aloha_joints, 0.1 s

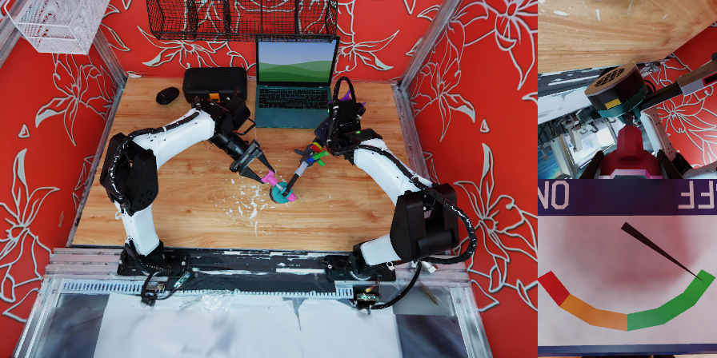R joints 17 84 58 -22 6 55, 383 -205 144, 66 10 -74, -45 -74 -50, 33. L joints -33 109 87 -65 60 -62, 219 -21 171, -46 -74 -50, 59 -67 45, 42. Camera -154 -33 869, 46 0 -89, 2 -100 1
[-0.582, 1.897, 1.523, -1.137, 1.051, -1.089, 0.43, 0.300, 1.461, 1.015, -0.381, 0.101, 0.953, 0.34]

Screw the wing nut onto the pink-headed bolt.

[-0.585, 1.895, 1.515, -1.123, 1.055, -1.099, 0.39, 0.300, 1.461, 1.015, -0.381, 0.101, 0.953, 0.22]
